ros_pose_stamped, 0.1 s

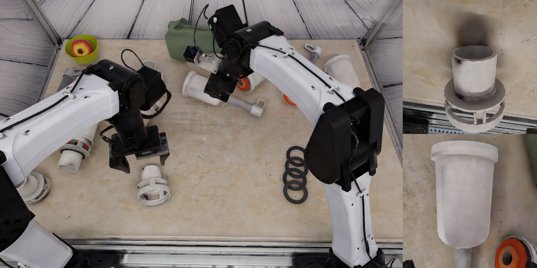R 475 -36 124, 36 20 -91, 89 -38 27, 85. L 226 147 119, -25 -5 -97, 26 -97 -1, 74. Camera 5 1 695, 47 2 -88, 1 -100 -1
right_pose: {position: {x: 0.4755, y: -0.0362, z: 0.1245}, orientation: {x: 0.803, y: 0.557, z: 0.210, w: 0.022}}
right_gripper: {position: 0.0851}
left_pose: {position: {x: 0.2263, y: 0.1475, z: 0.1188}, orientation: {x: 0.983, y: 0.129, z: -0.127, w: 0.011}}
left_gripper: {position: 0.0739}

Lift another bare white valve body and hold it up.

right_pose: {position: {x: 0.4871, y: -0.0297, z: 0.0871}, orientation: {x: 0.808, y: 0.544, z: 0.224, w: 0.020}}
right_gripper: {position: 0.0855}
left_pose: {position: {x: 0.2445, y: 0.1477, z: 0.0962}, orientation: {x: 0.985, y: 0.129, z: -0.116, w: 0.017}}
left_gripper: {position: 0.0741}
